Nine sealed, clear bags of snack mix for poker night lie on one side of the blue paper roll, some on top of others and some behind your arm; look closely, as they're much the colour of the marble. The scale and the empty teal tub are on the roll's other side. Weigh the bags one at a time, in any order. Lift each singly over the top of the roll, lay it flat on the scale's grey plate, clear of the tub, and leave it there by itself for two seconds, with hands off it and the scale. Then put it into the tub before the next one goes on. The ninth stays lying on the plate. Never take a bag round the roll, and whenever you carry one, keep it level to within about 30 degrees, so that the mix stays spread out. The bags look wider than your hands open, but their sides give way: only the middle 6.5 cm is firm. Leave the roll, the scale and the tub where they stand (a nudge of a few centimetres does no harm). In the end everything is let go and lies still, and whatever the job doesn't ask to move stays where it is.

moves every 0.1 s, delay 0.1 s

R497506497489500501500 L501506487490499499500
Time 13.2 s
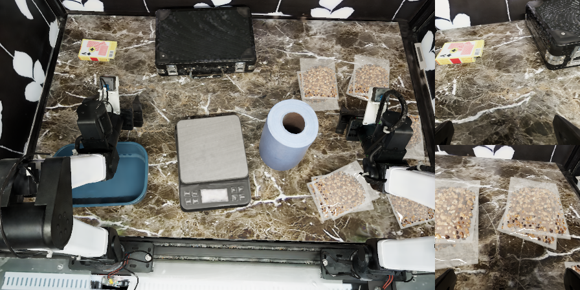C570 R599684347512547588599490492094 L435682354498542591599512497095

R495512495478501501500 L501512475480499499500
R484499508472501502500 L504497457475498498500
R473486520470500503500 L507480446474497498500
R460486529466500504500 L509466432472497498500
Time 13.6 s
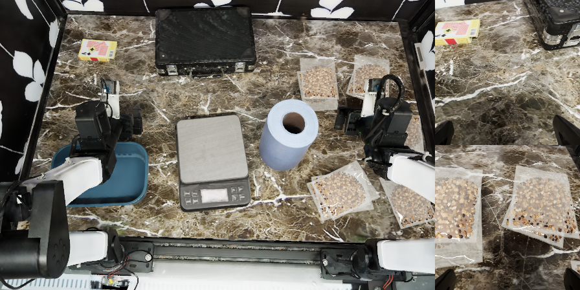C570 R596682351510560580599490494094 L436682346498556583599510495095

R455500529460500505500 L510466419467497497500
R459518517455501505500 L509472408462496497500
R466524505454501505500 L510478401458496496500
R479522491457502504500 L509484405456496496500
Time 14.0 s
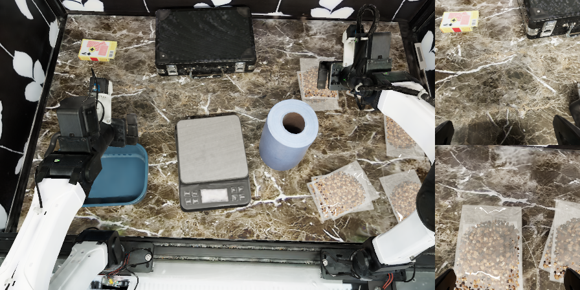C570 R581674370504579561600495500094 L440663328500570571600507494095

R486518484460502503500 L507486412457496496500
R491512487473502502500 L504491430460496497500
R492507496484501502500 L503494445464496497500
R494507493491501501500 L502495468473497497500
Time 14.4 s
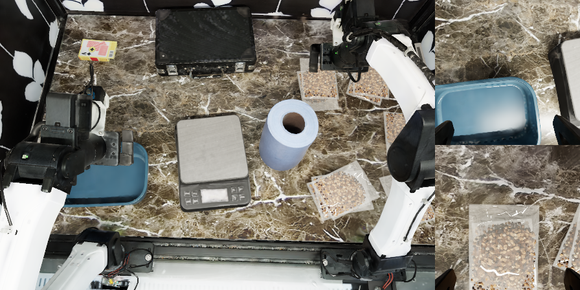C570 R577676375501592538600499499094 L442656309501590543600502495095

R495506494494501501500 L501492486483497498500
R496506492495500500500 L501493493491498498500
R496506494495500500500 L501494494495499499500
R496505495496500500500 L501496493497499499500
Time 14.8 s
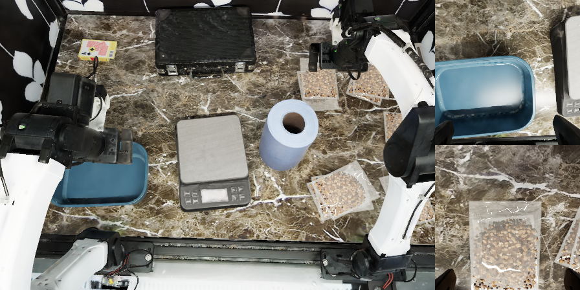C570 R577676375501594535600499499094 L442654306501596527600500496095

R496505496497500501500 L500495494
R497504496 L500495496
R498503498 L500495496
R499503498 L500496497
